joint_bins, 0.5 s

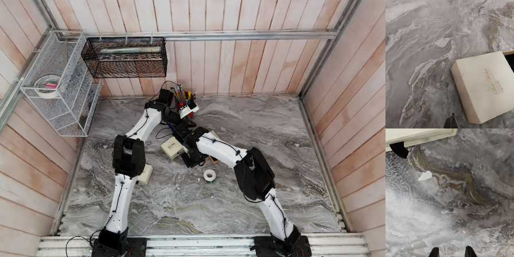R joints 45 131 108 -61 1 14, 334 20 34, 8 6 -100, 50 -86 -1, 25. L joints -16 146 130 -49 50 42, 505 18 83, 3 -81 -59, -95 -21 24, 0. Camera -105 7 968, 56 1 -83, -1 -100 -2

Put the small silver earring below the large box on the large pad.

128 128 128 128 128 128 71 128 128 128 128 128 128 0
